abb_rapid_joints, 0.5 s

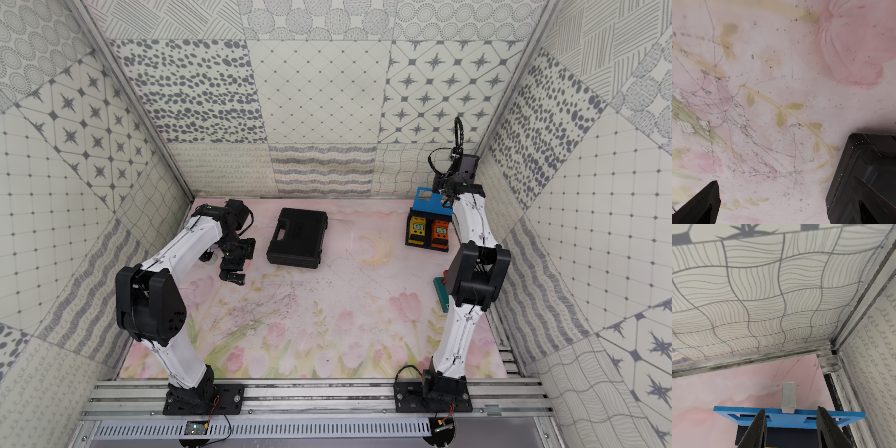R joints -11 123 118 -29 0 0, 604 -425 229, 81 -16 -57, -20 -98 -1, 36. L joints -11 104 89 -75 2 -96, 326 235 122, -3 -6 -100, 100 -8 -2, 92. Camera -106 -40 878, 63 -1 -78, -1 -100 1
T_ROB_R: MoveAbsJ [-11.0,123.2,117.7,-28.5,-0.4,0.1], vmax, fine, tool0;
T_ROB_R: g_MoveTo 36.1;
T_ROB_L: MoveAbsJ [-10.9,103.8,89.0,-75.4,2.4,-96.4], vmax, fine, tool0;
T_ROB_L: g_MoveTo 92.0;

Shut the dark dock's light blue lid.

T_ROB_R: MoveAbsJ [-10.7,124.8,118.4,-27.7,0.4,0.3], vmax, fine, tool0;
T_ROB_R: g_MoveTo 35.6;
T_ROB_L: g_MoveTo 92.5;
